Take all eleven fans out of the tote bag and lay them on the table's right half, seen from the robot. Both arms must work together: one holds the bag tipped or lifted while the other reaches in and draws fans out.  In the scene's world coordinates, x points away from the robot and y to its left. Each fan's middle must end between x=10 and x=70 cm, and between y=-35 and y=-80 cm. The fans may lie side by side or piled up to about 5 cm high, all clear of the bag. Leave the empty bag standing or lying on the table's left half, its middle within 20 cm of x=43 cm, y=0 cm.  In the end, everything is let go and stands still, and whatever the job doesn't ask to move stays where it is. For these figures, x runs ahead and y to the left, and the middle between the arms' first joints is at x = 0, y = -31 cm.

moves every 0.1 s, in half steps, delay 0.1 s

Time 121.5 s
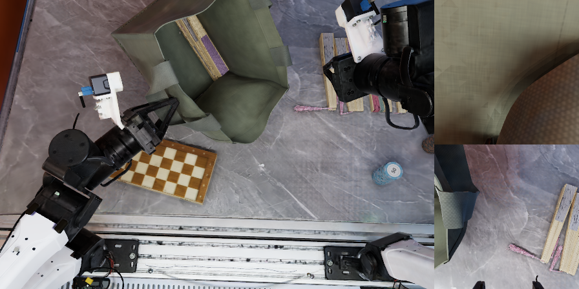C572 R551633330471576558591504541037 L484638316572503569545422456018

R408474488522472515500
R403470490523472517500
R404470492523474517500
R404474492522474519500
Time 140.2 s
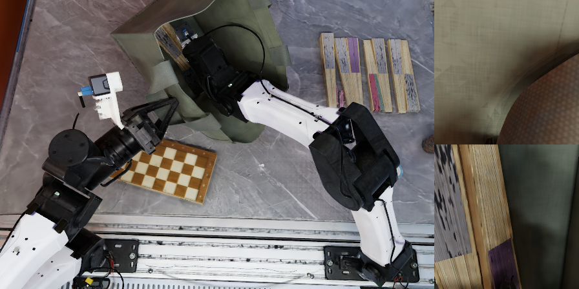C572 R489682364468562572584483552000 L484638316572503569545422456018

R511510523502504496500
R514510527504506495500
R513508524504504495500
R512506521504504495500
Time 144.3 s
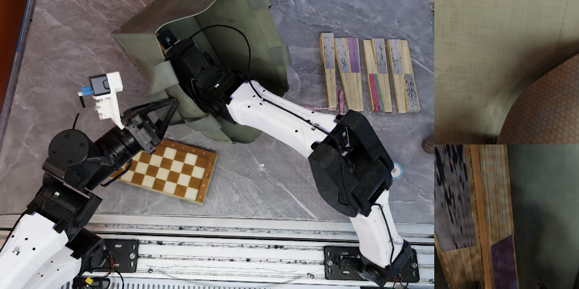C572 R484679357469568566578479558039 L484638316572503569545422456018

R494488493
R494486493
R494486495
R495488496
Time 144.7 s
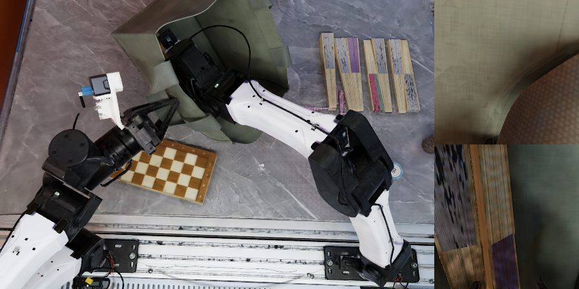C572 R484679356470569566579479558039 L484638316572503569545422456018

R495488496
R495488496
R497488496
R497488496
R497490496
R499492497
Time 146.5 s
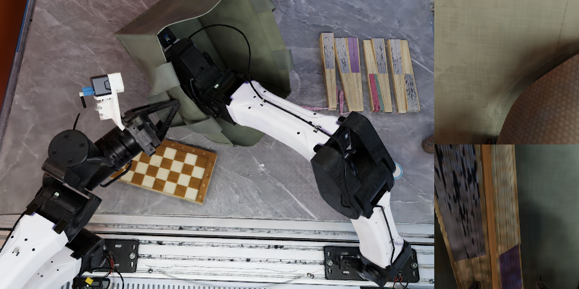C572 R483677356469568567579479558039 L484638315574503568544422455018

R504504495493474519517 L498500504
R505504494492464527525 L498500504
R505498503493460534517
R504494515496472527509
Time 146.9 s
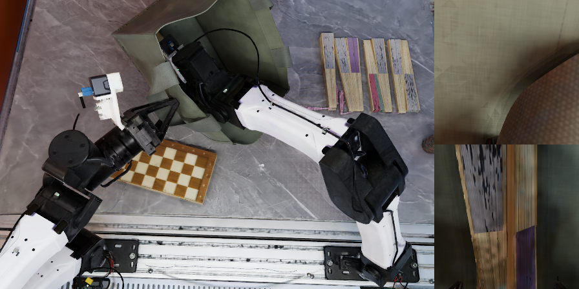C572 R483678352455568558572489569071 L484638316572503570546422457018

R502494519500482520500 L504500497
R497494516501488512500 L504500495
R499500511501492507500 L504500495
R506504512500496504500 L504500495
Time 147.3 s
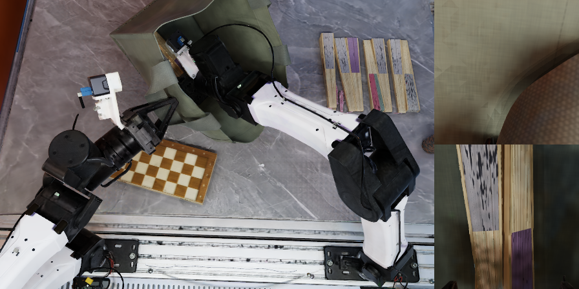C572 R483677353446564555568494573071 L484638316571503570546422457018

R509506513 L504500495
R510508511 L504500497
R510506511 L504500497
R509506509
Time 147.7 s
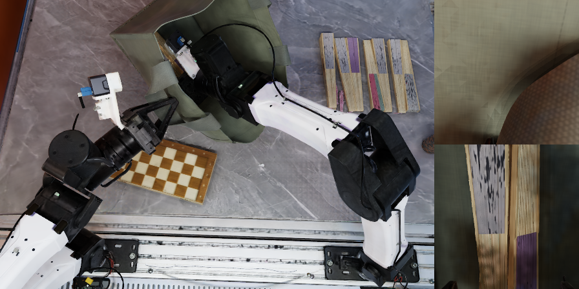C572 R483677353444563554567495574071 L484638316572503570546423456018

R505506504 L502498496
R502508501
R500508500
R501508498
R501508498
R500506500
R500506500
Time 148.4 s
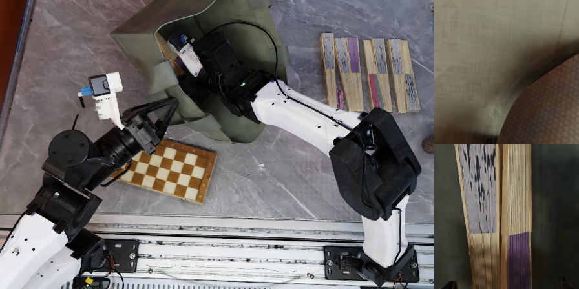C572 R484677354444563554567495574071 L484638316572503570546423456018

R500504500
R500504500
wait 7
R495512506498498499508
R492518512500496500508
R489520515500496500505
R486516516
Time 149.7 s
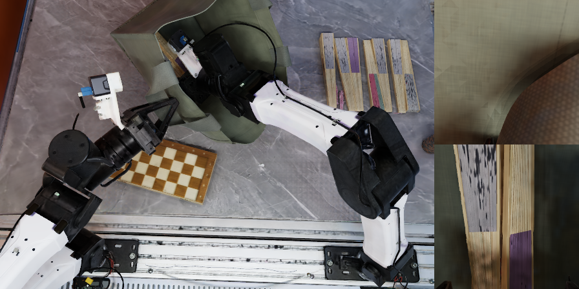C572 R484680354445565553567495574079 L484638316572503569545423456018

R483504518
R483494518505498504500
R481494517505498504500
R481498517505498504500
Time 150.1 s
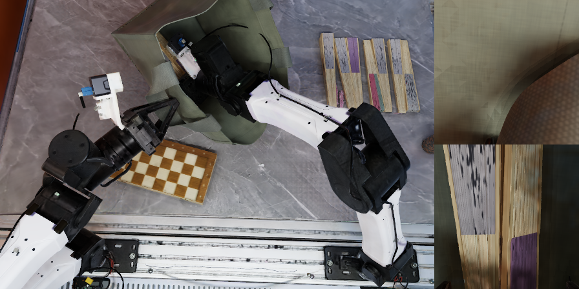C572 R482682356445565553566495575079 L484638316572503569545423456018

R482500516503498504500
R485500513
R489494510
R489490508503498504500
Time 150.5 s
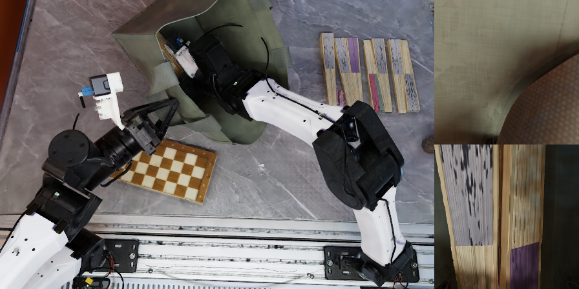C572 R481684357445565553566495575079 L484638316572503569545423456018

R489490508503498504500
R490490506503498504500
R490492506
R493494506503498504487
R494496504501498503487
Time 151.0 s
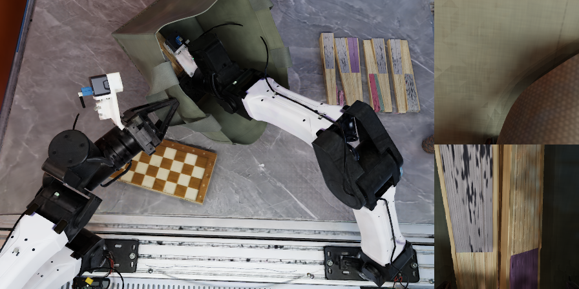C572 R481683357444564553566495575074 L484638316572503569545422456018

R496498503501498503492
hold
hold
hold
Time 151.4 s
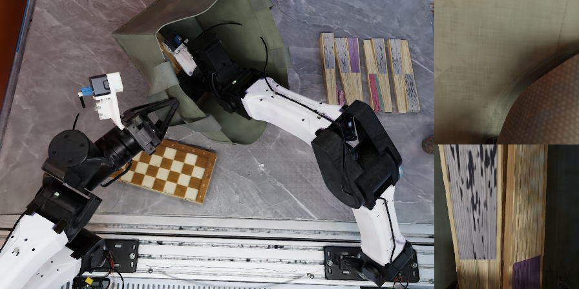C572 R480682358443563553566496575067 L484638316572503569545422456018

R503502499500500500485
R503502499500500500485
R503502499501500498492
R503502499
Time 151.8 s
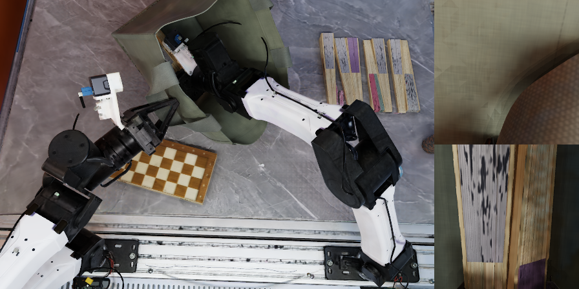C572 R480682358443562553565496576053 L484638316572503569545422456018

R503504499
R503504499
R503504499
R503504499
R503504499
R504504497
R502504496
R502504496
R502504496
R503504499
R503504499
R503502499
R503502499
R503502499
R503502499
R503502499
R501502498
R503502499
hold
R503502499
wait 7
R504500502
R504500506
R505498509
R507494512
R506494512
R506494512
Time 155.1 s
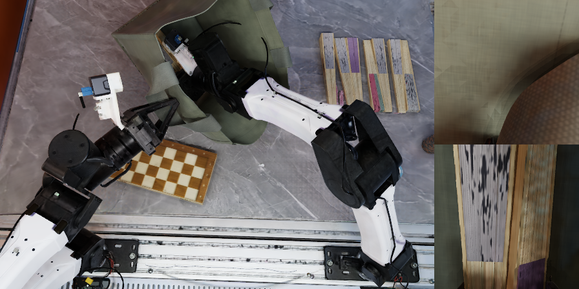C572 R480682358443563553565495576053 L484638316572503569545422456018

R506494512
R505494513
R503494512
R501492512
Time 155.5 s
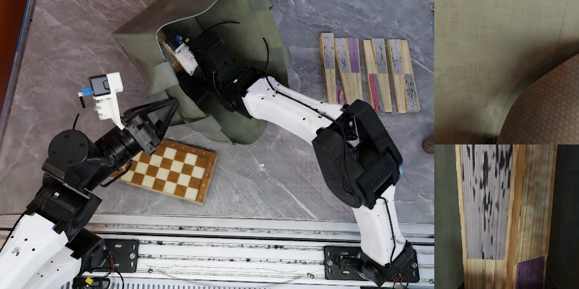C572 R481683358444564552565495576053 L484638316572503569545422456018

R496490509
R488490506
R484490501502498505500
R487492500
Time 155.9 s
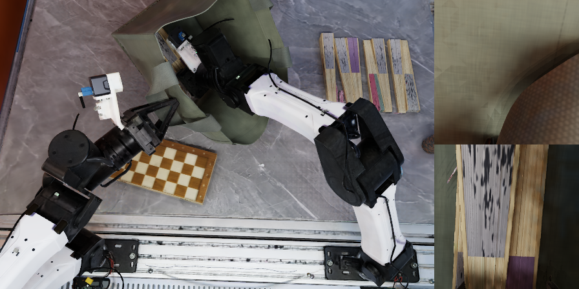C572 R482683359445565553566495575053 L484638316572503569545422456018

R489492499
R493494501
R495496502
R495496502
R496496500
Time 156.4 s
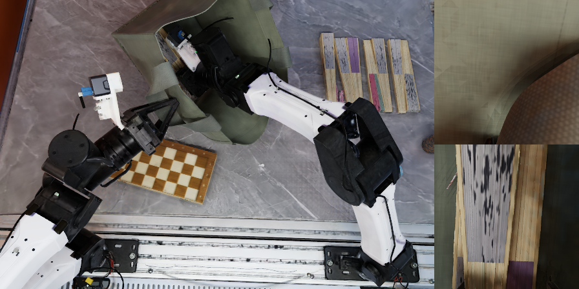C572 R482682360444564553566495575053 L484638316572503569545422456018

R496496500
hold
hold
hold
R499500497499500502460
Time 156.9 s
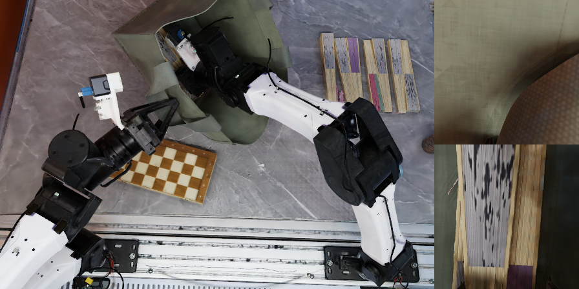C572 R482682360444563554566495575053 L484638316572503569545422456018

R499500497500500500460
R501500498500500500466
R501502498500500500477
R501502498500500500477
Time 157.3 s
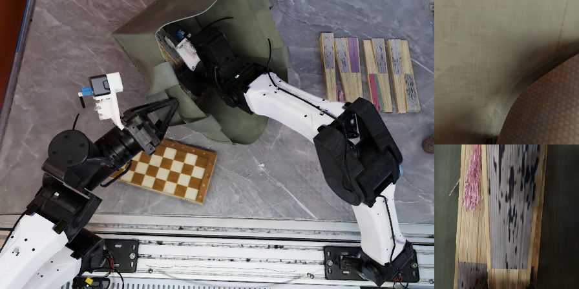C572 R481682360444563554566495575024 L484638316572503569545422456018

R501502498500500500477
hold
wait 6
R501504498
R502504496
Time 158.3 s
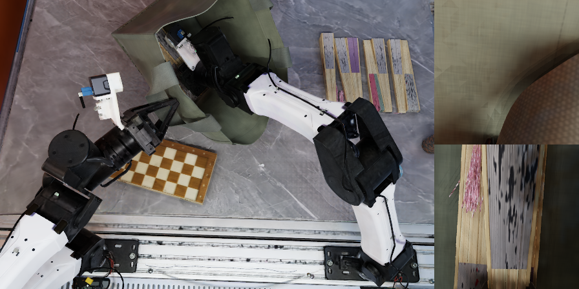C572 R481681360443562554566495575024 L484638316572503569545423456018

R502502496
R502504496
R501502498
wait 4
R498488499494510504490
R496474500489518510490
R494472499483530518490
R493468501480538524490
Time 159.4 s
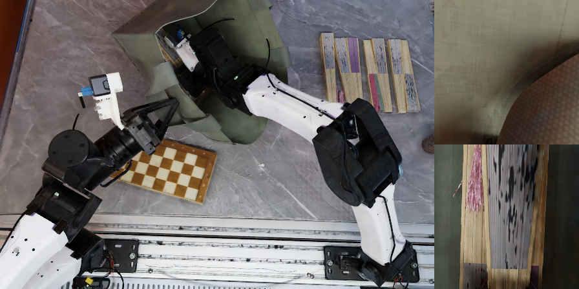C572 R480682359444563553569501572023 L484638316572503569545422456018

R496466505478546527490
R500464509477550529490
R502458510478552532490
R502454510478552532490
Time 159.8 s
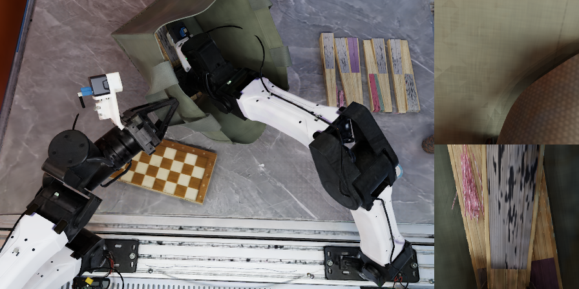C572 R479682357448564556581518556023 L484638316572503569545422456018

R506438501480552533490
R513424491480550533490
R534390470484540525490
R554356452486530520490
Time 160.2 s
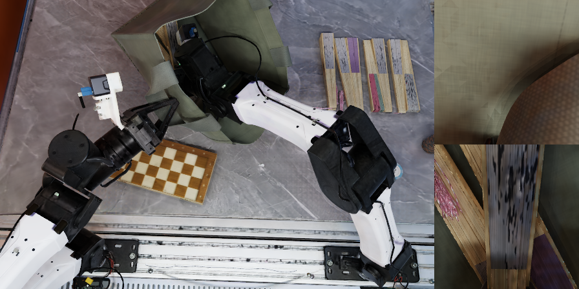C572 R480680354453567557588533533023 L484638316572503569545422456018

R548370463495520515490
R556376456496512509490
R566398445493504501490
R575424434489496490490
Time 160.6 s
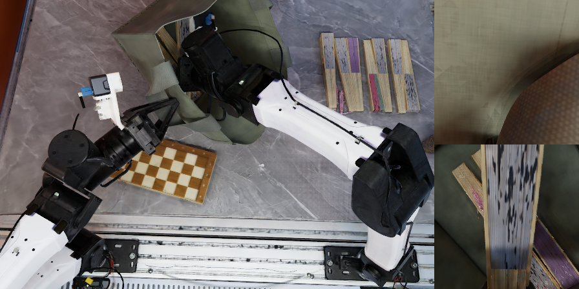C572 R486661347453566558588540526023 L484638316572503569545422456018

R577426435492490489490
R573428439494486488490
R558450457496486489490
R559456459498484486490
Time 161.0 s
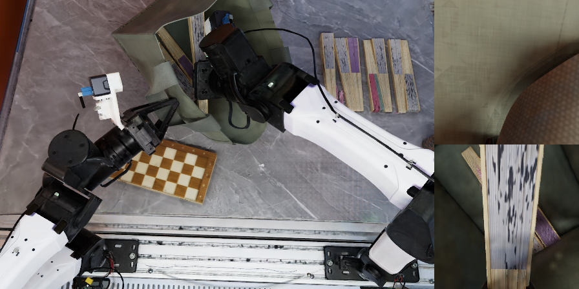C572 R495651337452571552588538529023 L484638316572503569545422456018

R565458456499482484490
R572450446499478484490
R561448456501482489490
R568426450502484492490
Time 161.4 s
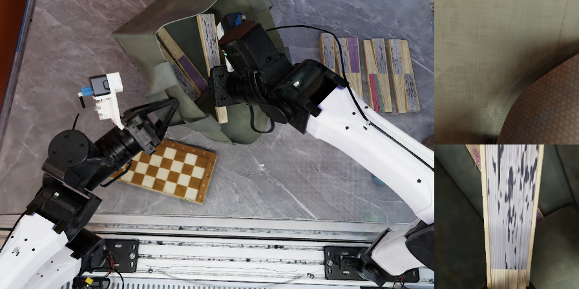C572 R503647330454575547588533535023 L484638316572503569545422456018

R577412441502488492490
R593394438503492493490
R605374441506496496490
R611400466505502494490
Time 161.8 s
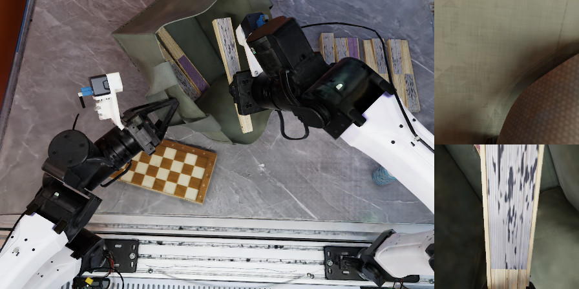C572 R515636322455578544588530537023 L484638316572503569545422456018

R612442489501506489490
R607482504495508482490
R574498502496504485490
R567496507497502488490
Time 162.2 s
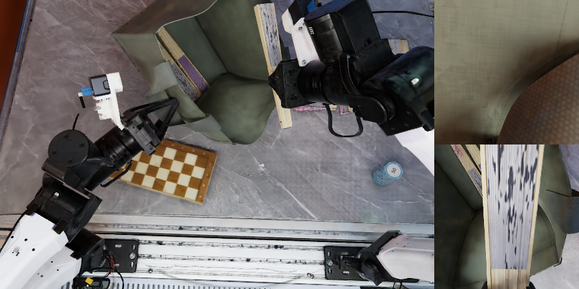C572 R531631323463581545592525530023 L484638316572503569545422456018

R568496519501504489490
R581498530500506487490
R566496524503506488490
R561502525502504487490
